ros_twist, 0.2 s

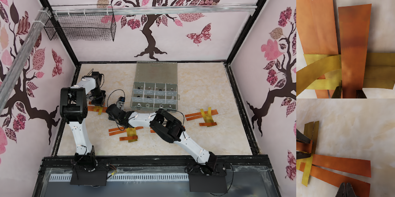R 317 227 15, 57 47 -67, 8 -85 -53, 0. L 375 314 24, -2 0 -100, 100 -9 -2, 16. Camera -180 -25 995, 53 3 -85, 3 -100 -2

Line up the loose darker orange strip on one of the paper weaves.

right_twist: {linear: {x: 0.003, y: 0.000, z: -0.001}, angular: {x: 0.00, y: -0.03, z: -0.03}}
right_gripper: {position: 0.000}
left_twist: {linear: {x: 0.000, y: 0.000, z: 0.000}, angular: {x: 0.00, y: 0.00, z: 0.00}}
left_gripper: {position: 0.010}
